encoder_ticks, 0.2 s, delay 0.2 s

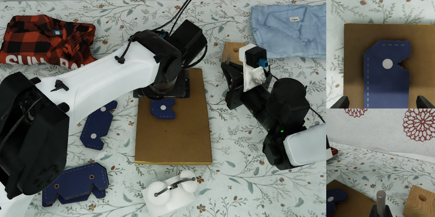R joints 14 108 31 68 -14 -1, 427 -157 117, 88 47 -13, 47 -88 -1, 7. L joints -42 132 110 -54 -14 -41, 403 -4 57, 35 2 -94, 0 -100 -2, 79. Camera 3 -1 696, 48 -1 -88, 0 -100 1
2204,3281,2405,2824,1884,2036,7,1568,3552,3303,1435,1887,1585,79

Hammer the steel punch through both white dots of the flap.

2204,3281,2405,2824,1884,2036,0,1666,3267,2990,1548,1908,1704,80
